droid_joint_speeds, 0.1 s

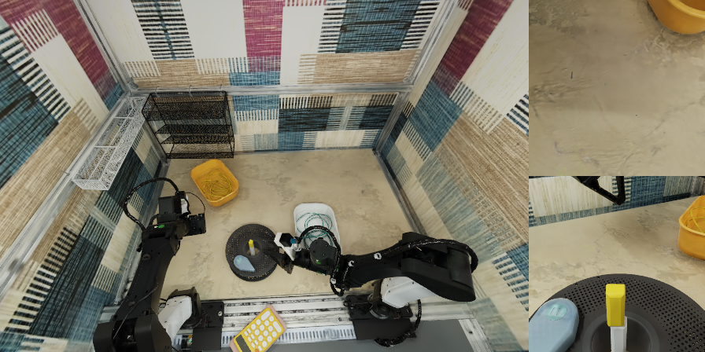R joints 66 83 18 55 0 -1, 164 44 146, 42 89 -20, 91 -42 0, 35. L joints 5 58 42 -39 0 0, 270 332 139, 55 6 -83, 10 -100 -1, 92. Camera -117 59 869, 63 -1 -78, -4 -100 -2

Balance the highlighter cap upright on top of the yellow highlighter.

[0.00, 0.01, 0.01, -0.01, 0.00, 0.00, 0.61, 0.00, 0.00, 0.00, 0.00, 0.00, 0.00, 0.00]
